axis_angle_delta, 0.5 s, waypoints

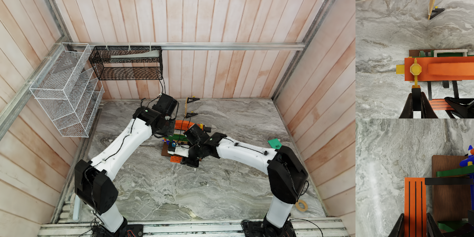R 280 35 91, 14 48 -87, 98 -18 6, 29. L 368 115 217, 49 -8 -87, -19 -98 -1, 10. Camera -123 71 887, 63 -2 -78, -2 -100 0

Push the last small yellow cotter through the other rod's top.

right position: -0.1 0.1 -0.1; rotation: 0.41 -0.90 -0.14 0.8; gripper: 2.3
left position: 0.6 -0.1 0.0; rotation: -0.94 0.25 0.24 0.4; gripper: 2.3
